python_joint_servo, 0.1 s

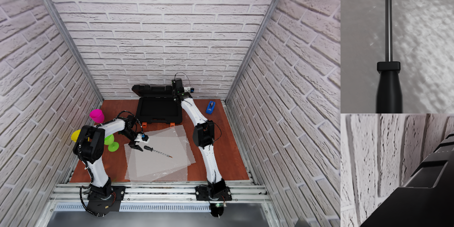R joints 22 138 139 -27 18 98, 647 -102 247, 90 3 -43, -43 -2 -90, 65. L joints -15 108 69 -56 39 97, 272 122 53, -25 -60 -76, -94 35 3, 61. Camera -123 -50 891, 63 -1 -78, 0 -100 1
right.servo_j([0.383, 2.417, 2.428, -0.463, 0.315, 1.713])
right.gripper.move(0.065)
left.servo_j([-0.253, 1.889, 1.203, -0.981, 0.689, 1.693])
left.gripper.move(0.061)

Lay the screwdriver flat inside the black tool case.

right.servo_j([0.383, 2.404, 2.416, -0.462, 0.310, 1.711])
right.gripper.move(0.064)
left.servo_j([-0.300, 1.923, 1.163, -0.839, 0.698, 1.610])
left.gripper.move(0.060)
